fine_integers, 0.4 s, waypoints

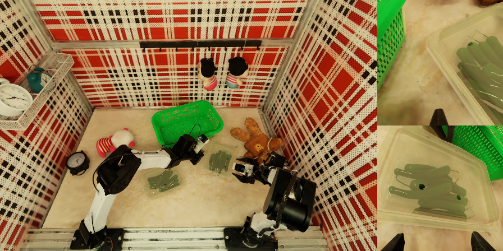R 288 -298 64, 57 64 -51, 81 -32 50, 69. L 383 -133 52, 45 -65 -61, -82 -57 0, 0. Camera -122 -65 877, 64 0 -77, -1 -100 -1
28831,-29772,6403,-19601,-17623,-14902,6917,38300,-13344,5167,22183,-11607,10911,0

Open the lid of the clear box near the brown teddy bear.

29412,-28233,5420,-19980,-17245,-15068,6941,37563,-15317,4025,21893,-11798,10833,0
